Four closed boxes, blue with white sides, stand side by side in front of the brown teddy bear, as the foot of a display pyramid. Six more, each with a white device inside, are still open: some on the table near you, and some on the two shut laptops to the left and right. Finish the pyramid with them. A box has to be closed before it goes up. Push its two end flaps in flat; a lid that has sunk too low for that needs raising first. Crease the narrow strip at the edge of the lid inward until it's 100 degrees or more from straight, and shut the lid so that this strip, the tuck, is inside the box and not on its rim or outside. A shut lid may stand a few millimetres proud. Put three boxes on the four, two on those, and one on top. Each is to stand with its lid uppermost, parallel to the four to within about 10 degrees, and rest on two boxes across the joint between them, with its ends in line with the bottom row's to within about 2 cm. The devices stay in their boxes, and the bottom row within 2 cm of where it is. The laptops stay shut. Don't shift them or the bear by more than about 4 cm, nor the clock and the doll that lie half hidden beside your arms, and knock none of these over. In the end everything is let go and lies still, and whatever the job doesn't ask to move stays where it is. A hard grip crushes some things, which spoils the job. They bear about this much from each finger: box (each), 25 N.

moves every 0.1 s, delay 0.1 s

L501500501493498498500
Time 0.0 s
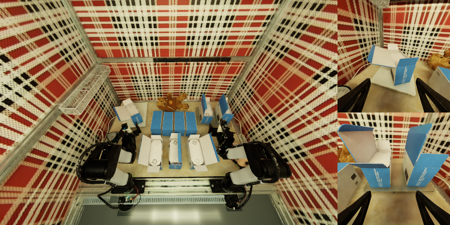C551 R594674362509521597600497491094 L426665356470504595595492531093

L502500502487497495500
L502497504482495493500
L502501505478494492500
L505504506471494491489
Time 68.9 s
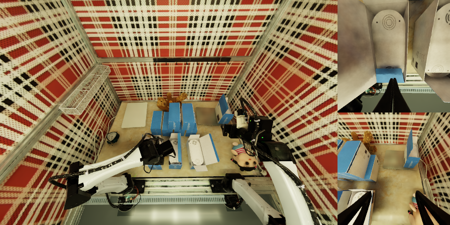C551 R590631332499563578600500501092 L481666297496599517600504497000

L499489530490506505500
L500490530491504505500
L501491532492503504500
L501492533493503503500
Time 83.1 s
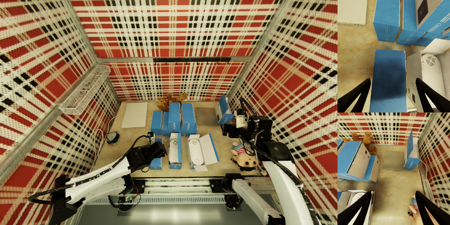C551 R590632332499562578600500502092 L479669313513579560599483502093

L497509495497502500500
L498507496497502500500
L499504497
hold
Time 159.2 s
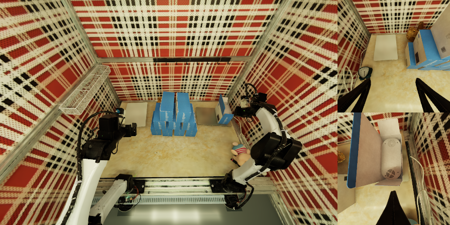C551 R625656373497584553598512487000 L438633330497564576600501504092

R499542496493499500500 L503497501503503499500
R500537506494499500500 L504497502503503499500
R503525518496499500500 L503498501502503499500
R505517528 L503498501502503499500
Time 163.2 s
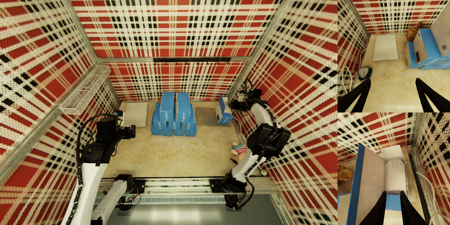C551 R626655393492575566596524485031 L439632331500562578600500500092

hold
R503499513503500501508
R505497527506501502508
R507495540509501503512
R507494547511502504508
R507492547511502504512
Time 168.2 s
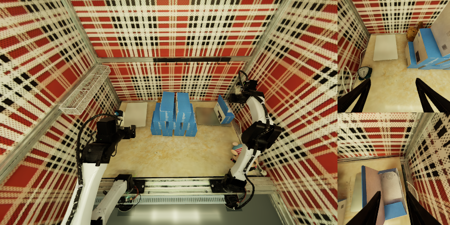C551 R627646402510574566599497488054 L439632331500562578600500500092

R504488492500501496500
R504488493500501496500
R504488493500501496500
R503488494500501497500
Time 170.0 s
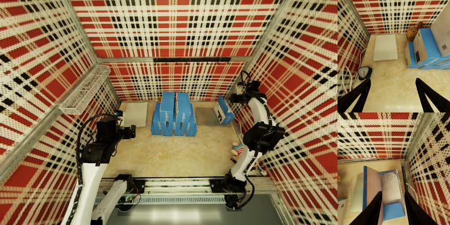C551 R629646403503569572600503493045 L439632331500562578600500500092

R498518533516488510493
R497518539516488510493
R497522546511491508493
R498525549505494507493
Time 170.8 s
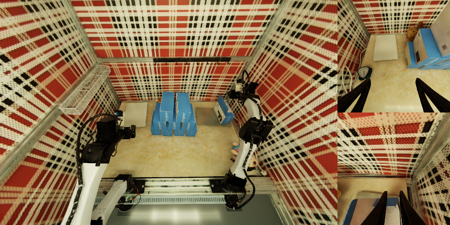C551 R630645428490549587599509506025 L439632331500562578600500500092

R494541495491499505493
R499544488493499505493
R500545482494500504493
R500527479499499502493
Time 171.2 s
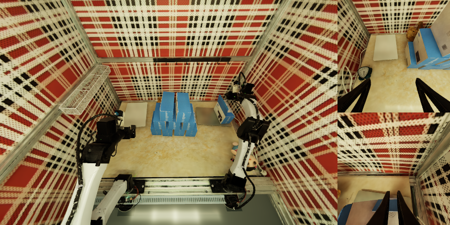C551 R628660424487559580599514505015 L439632331500562578600500500092

R501507483505499500494
R504502485508499500495
R505509492508499499495
R505520496506498500495
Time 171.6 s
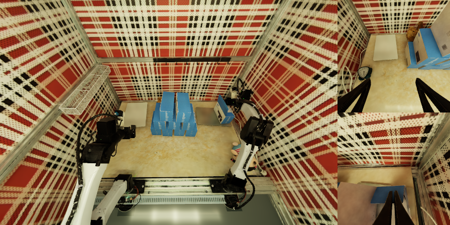C551 R627664417488558580599514505002 L439632331500562578600500500092

R503527501504498500500
R502531503504498500500
R502524503503498500500
R501519503
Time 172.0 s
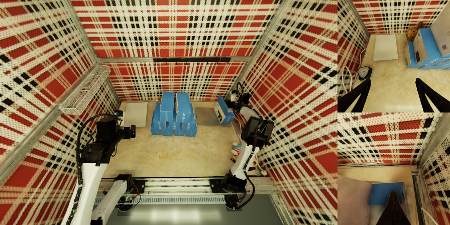C551 R628669417488556582599513505000 L439632331500562578600500500092

R501500502501498501506
R500484500
R499469498
R499456497
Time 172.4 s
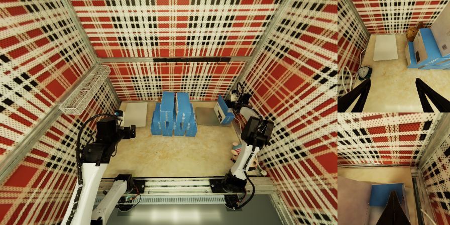C551 R628665418488555583599513505000 L439632331500562578600500500092

R498453487496498499514
R498454477492498496514
R498459466487499492529
R500467459482500489520
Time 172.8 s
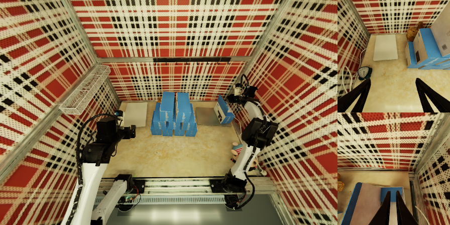C551 R628647415490556582599508507023 L439632331500562578600500500092

R501486464482500490531
R501504470483500492521
R502519476483500494512
R502523480485500495500
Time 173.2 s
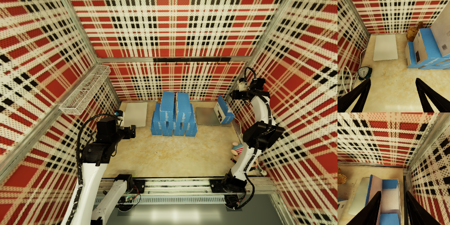C551 R629639407496566575600499506054 L439632331500562578600500500092

R503515484488500495500
R503515488490500496500
R501512492493500497500
R500511496495500498500
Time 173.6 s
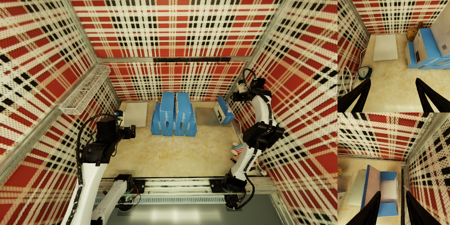C551 R630640403500572570600494506054 L439632331500562578600500500092

R499512498496500500500
R498511499496499500500
R498510500497499501500
R498509500
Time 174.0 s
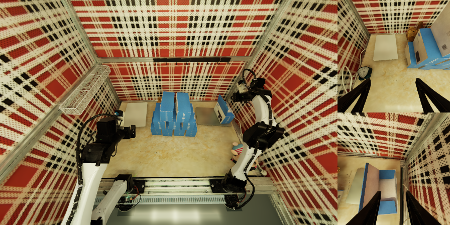C551 R630640402501573568600493506054 L439632331500562578600500500092

R499509501
R499508502
R499508502
R499507502
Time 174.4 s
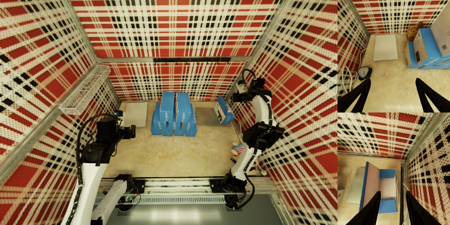C551 R630641401501573568600493506054 L439632331500562578600500500092

R500507502
R500507502
R500505502
R500502501
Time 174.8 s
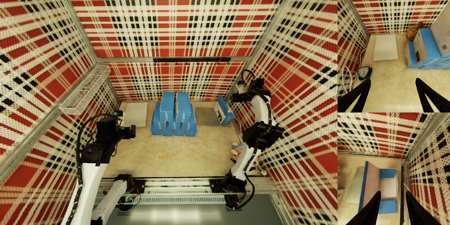C551 R630643402500574567600494506054 L439632331500562578600500500092

hold
hold
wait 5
R487504506
R475510513
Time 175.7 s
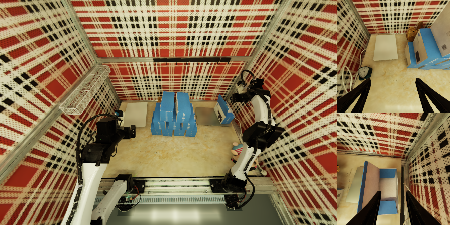C551 R629643402500574567600494506054 L439632331500562578600500500092

R476510513
R472510514500501501500
R475507514500503501500
R474512516500504501500
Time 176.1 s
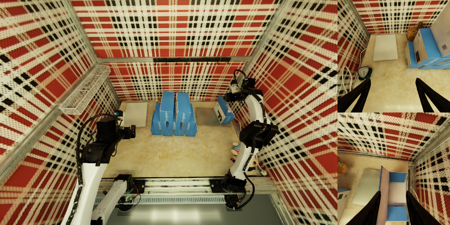C551 R617644406496574567599496511054 L439632331500562578600500500092

R475517518499505500500
R483510513500504500500
R493503507500505499500
R507512505501505503500
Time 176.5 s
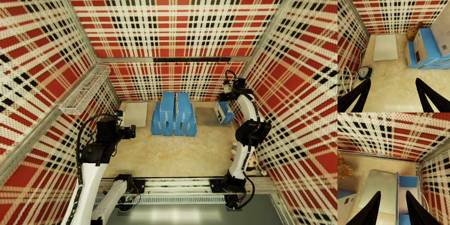C551 R606648410493575566599498513054 L439632331500562578600500500092

R514525506501505507500
R516538506500505510500
R514537504499504516500
R509529506501502520500
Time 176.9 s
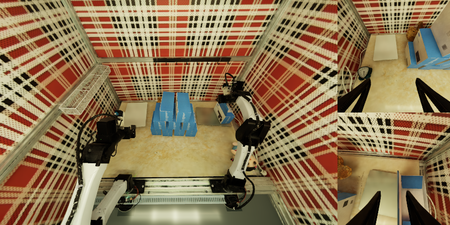C551 R609656410490575565599505509054 L439632331500562578600500500092

R502524506501501524500
R497525503499501527500
R495518502499500521500
R496510500499500514500
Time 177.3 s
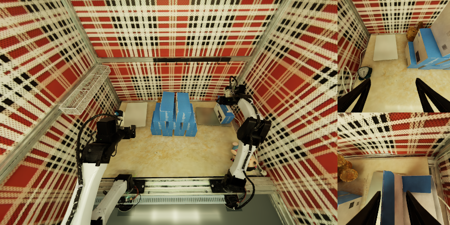C551 R610660412475571566596526509054 L439632331500562578600500500092

R501502499498501508495
R506495498498501505495
R517497496496501497495
R526501493494501490500
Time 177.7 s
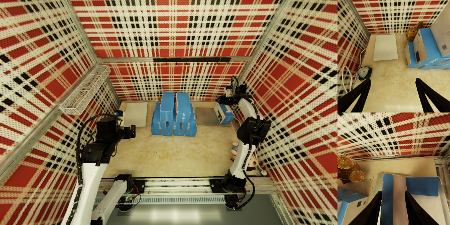C551 R610658413471569566595531509049 L439632331500562578600500500092

R530506490493501483500
R532512487492501479500
R531510486494502477495
R532505488498503476495
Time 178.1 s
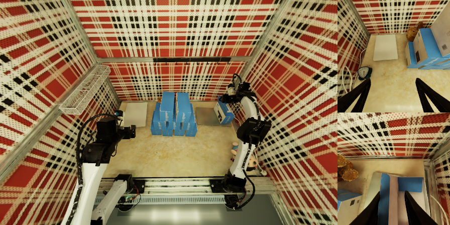C551 R616657411481574564598516510046 L439632331500562578600500500092

R529502489500503482494
R526495490502503487500
R524489493504503491500
R523490493504503494500
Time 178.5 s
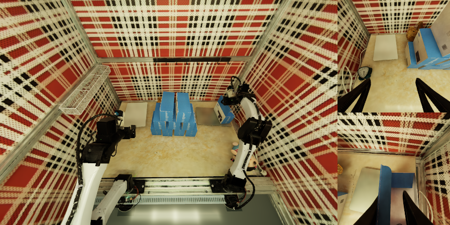C551 R620660410490576564599505510041 L439632331500562578600500500092

R522490493504503495500
R522491492504503496500
R518490493503503496500
R512486494503502497500
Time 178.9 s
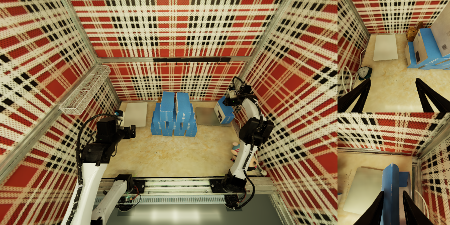C551 R625662409491576564600504509041 L439632331500562578600500500092

R508482496504502497500
R506482497504502497500
R506482497504502497500
R506482496504502497500
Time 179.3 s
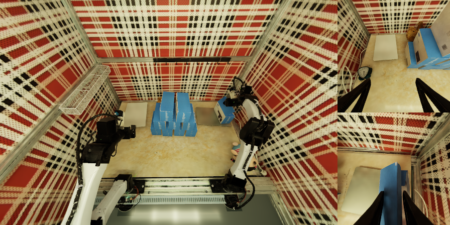C551 R625662409492576564600503509041 L439632331500562578600500500092

R506484497504502497500
R506490498502501498500
R505497500
R503504500
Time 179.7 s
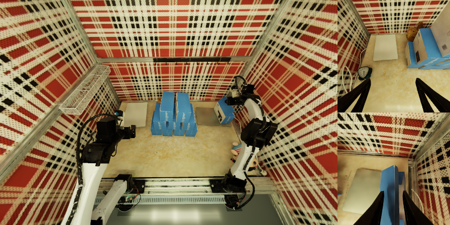C551 R626656408494574567600501508041 L439632331500562578600500500092

R501505500
R500505501
R500505501
R499505501
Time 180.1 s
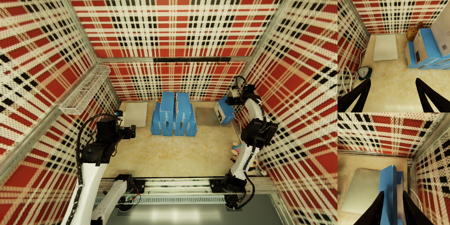C551 R627656408495573568600500508041 L439632331500562578600500500092

R499507500
R499509499
R499509500
R499508500
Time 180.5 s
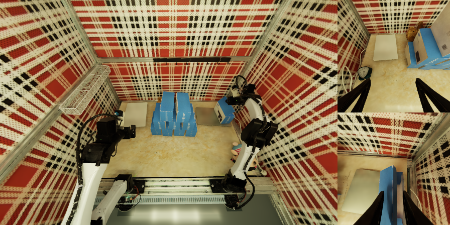C551 R627656408495574567600500508041 L439632331500562578600500500092

R499506500
R499502500
hold
hold
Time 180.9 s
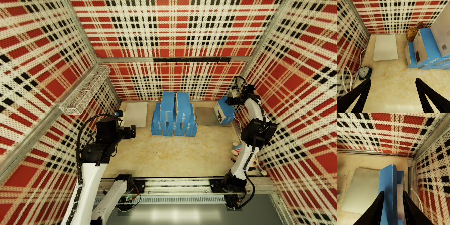C551 R627658408494575566600501508041 L439632331500562578600500500092

R507493498505501500495
R514487495508501500495
R515499495508501500493
R513502498509501500493
R506504502510499499493
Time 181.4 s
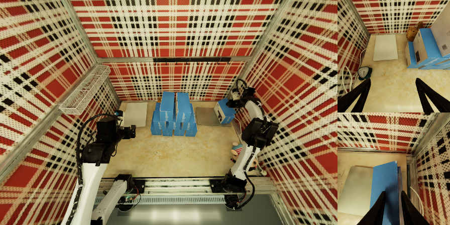C551 R631665405495575566600502505031 L439632331500562578600500500092

R500507505510498498493
R500512505509498498493
R501522504507499498493
R501523501504499499493
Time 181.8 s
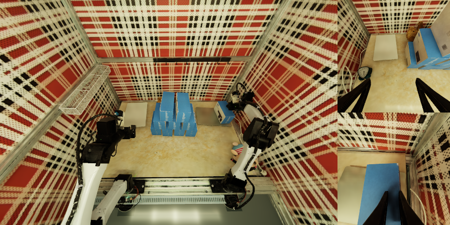C551 R632669407495569572600500506021 L439632331500562578600500500092

R500523497500500500493
R499524493496500501500
R498508489494500502500
R497492487493501502500
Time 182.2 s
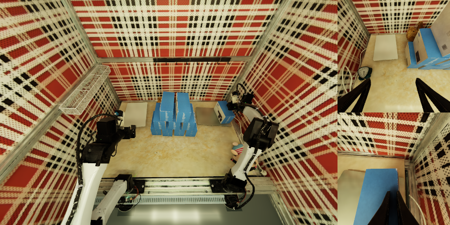C551 R632668409496565576600498507015 L439632331500562578600500500092

R496477486493501502500
R497461486495501502500
R494463484506500500520
R490471480515500500520
